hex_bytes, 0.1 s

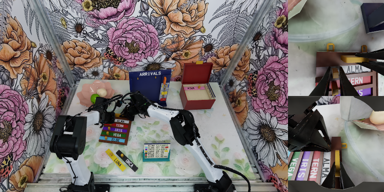R -126 852 564, -77 63 10, 12 0 99, 10. L -188 859 539, 21 87 45, 98 -18 -12, 18. Camera 887, 1 76 65, 100 -2 0

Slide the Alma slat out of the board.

800800800800800800FFF7FF7E1800800800800CE9
